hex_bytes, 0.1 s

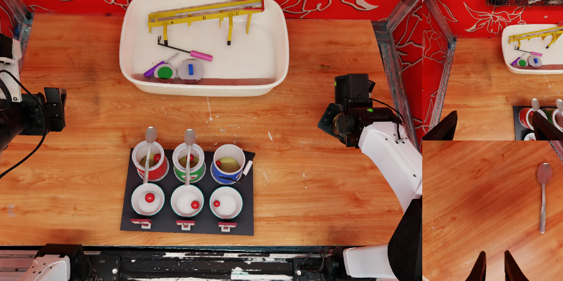R 349 774 359, 25 88 39, 86 -1 -52, 19. L -282 513 289, 1 64 77, 100 1 -1, 81. Camera 860, 3 93 37, 100 -3 0

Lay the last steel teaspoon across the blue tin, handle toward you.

82D86182E7F6800823C4E800800800800800800148
